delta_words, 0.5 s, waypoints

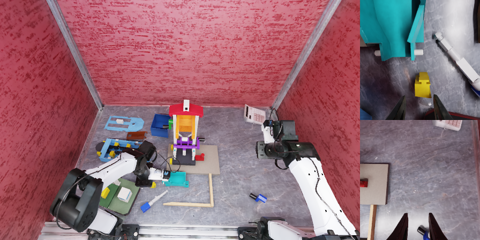R 349 671 404, 1 85 53, 100 0 -1, 27. L -137 851 336, 17 99 0, -4 0 -100, 38. Camera 898, 0 76 65, 100 -1 0

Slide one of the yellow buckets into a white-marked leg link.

R right 0 open 1 L right 3 down 17 near 2 cw 1 open 1
